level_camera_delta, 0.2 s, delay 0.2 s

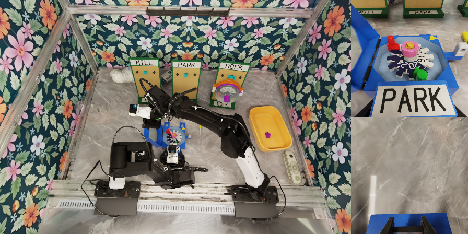R -143 827 457, -61 79 3, 5 0 100, 30. L -13 956 371, 5 37 93, 100 2 -6, 66. Camera 990, 0 86 51, 100 0 0

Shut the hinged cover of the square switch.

R566481495500500504497 L500500500500500500459
